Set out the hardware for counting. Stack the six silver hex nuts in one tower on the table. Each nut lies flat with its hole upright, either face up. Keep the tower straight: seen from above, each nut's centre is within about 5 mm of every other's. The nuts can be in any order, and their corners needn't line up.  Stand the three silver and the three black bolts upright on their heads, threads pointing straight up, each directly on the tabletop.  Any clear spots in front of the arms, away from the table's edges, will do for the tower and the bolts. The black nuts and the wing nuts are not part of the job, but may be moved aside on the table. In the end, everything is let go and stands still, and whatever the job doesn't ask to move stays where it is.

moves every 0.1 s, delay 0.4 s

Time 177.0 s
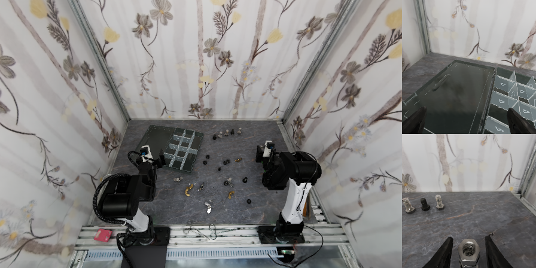C551 R596710391501513599600500499037 L437698373489516598598488513094

R500467500
R513452492
R526446484
R527474481496500500540
R520503483492499500540
R507523488490496500535
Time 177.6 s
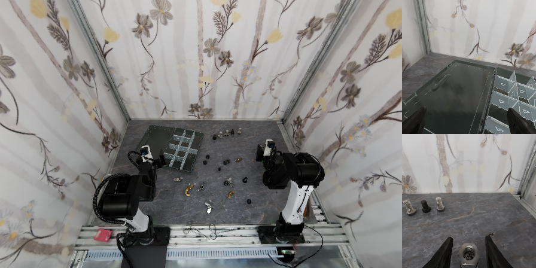C551 R596705391501512599600500499037 L437698373489516598598488513094

R501523490491496500515
R502513492495497499508
R505509492496498499500
R505508492497498499500
R505506492497498499500
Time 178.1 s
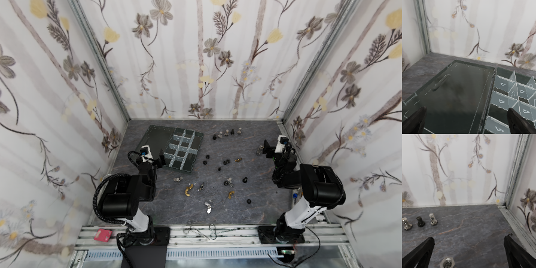C551 R606692387504509600600501495086 L437698373489516598598488513094

R502504494498498499500
R499502496498498499500
R498501497
R498501497
R498501497
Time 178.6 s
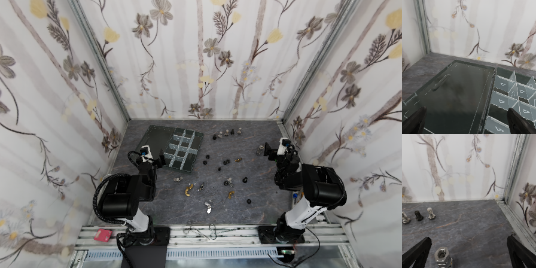C551 R609695385504512599600501496090 L437698373489516598598488513094

R499501497
R499500497
R500499498
hold
hold
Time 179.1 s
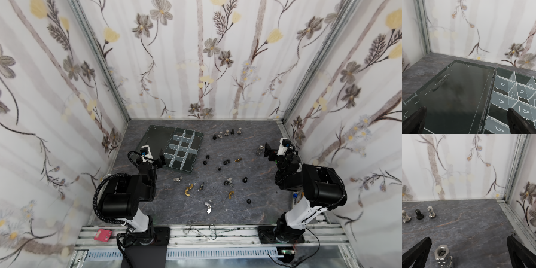C551 R608695384503513599600501497090 L437698373489516598598488513094

hold
hold
hold
hold
hold
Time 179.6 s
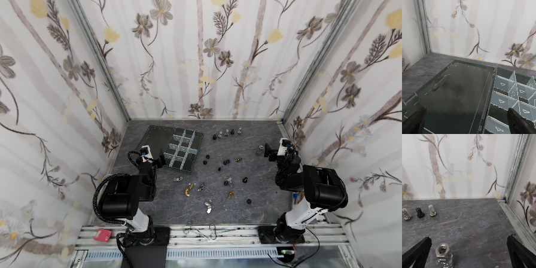C551 R608695384502513599600500498090 L437698373489516598598488513094

hold
hold
hold
hold
hold
